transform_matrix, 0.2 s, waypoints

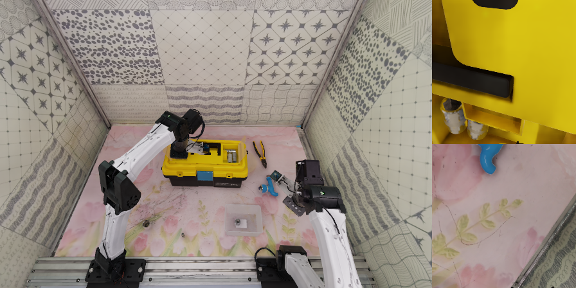R 186 -344 196, 42 -20 -89, 60 -68 44, 54. L 394 96 191, 32 17 -93, -95 3 -32, 19. Camera -140 -52 873, 65 -1 -76, 0 -100 0
right matrix: 0.687 0.595 0.416 0.186 0.709 -0.675 -0.204 -0.344 0.160 0.435 -0.886 0.196; gripper: 0.054
left matrix: 0.023 -0.947 0.319 0.394 -0.986 0.032 0.166 0.096 -0.167 -0.319 -0.933 0.191; gripper: 0.019

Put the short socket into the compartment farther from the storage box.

right matrix: 0.687 0.595 0.417 0.187 0.708 -0.676 -0.204 -0.344 0.160 0.435 -0.886 0.196
left matrix: 0.022 -0.949 0.314 0.397 -0.986 0.031 0.163 0.092 -0.164 -0.313 -0.935 0.183; gripper: 0.000
